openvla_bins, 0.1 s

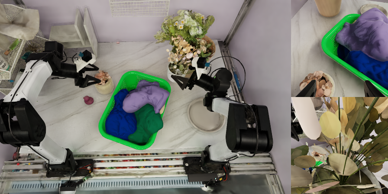R 144 -120 766, -87 -45 20, 49 -78 39, 86. L -215 -98 780, 81 7 58, 26 84 -47, 65. Camera 859, 0 -47 -88

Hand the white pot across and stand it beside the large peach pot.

139 129 132 128 131 134 222 122 133 135 126 122 128 178
